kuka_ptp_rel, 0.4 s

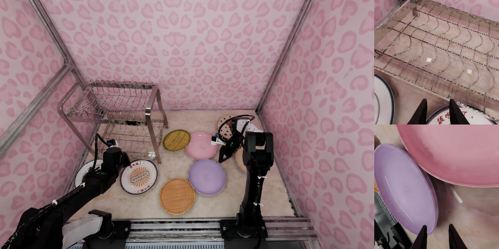R joints -3 126 94 -84 -25 -53, 320 -247 53, -38 45 -81, 58 -57 -59, 25. L joints -13 63 26 0 -18 -22, 322 284 110, 79 14 -60, 26 -96 13, 30. Camera -122 -60 890, 64 0 -77, -1 -100 -1

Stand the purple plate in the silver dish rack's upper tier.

R: PTP_REL {A1 0.71, A2 -0.48, A3 -2.89, A4 2.72, A5 -0.26, A6 0.82}
R: GRIP(26.0)
L: GRIP(29.6)
